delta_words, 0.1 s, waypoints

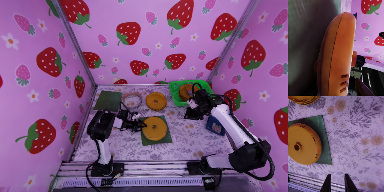R 286 687 388, -29 94 18, 96 30 -1, 20. L 0 833 387, 96 28 -6, 28 -96 -2, 58. Camera 874, 0 77 64, 100 0 0

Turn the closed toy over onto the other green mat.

R up 1 tipaway 0 close 1 L down 3 near 1 tipaway 0 close 42
